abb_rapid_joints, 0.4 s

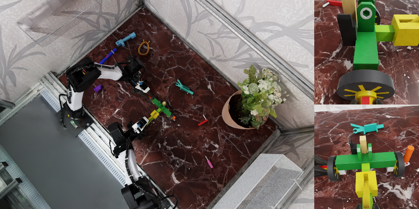R joints 73 97 49 -8 61 56, 241 -14 111, 92 1 -40, -1 -100 -6, 8. L joints -9 119 58 -3 65 60, 352 91 36, 3 -93 -38, -100 -4 1, 17. Camera 179 -152 1166, 15 15 -98, 71 -70 0
T_ROB_R: MoveAbsJ [73.4,96.5,49.1,-8.1,60.9,55.6], vmax, fine, tool0;
T_ROB_R: g_MoveTo 8.2;
T_ROB_L: MoveAbsJ [-9.3,118.7,58.0,-2.8,64.6,60.4], vmax, fine, tool0;
T_ROB_L: g_MoveTo 16.5;

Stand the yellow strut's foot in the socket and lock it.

T_ROB_R: MoveAbsJ [76.2,102.6,40.3,20.8,70.8,43.3], vmax, fine, tool0;
T_ROB_R: g_MoveTo 0.0;
T_ROB_L: g_MoveTo 0.0;
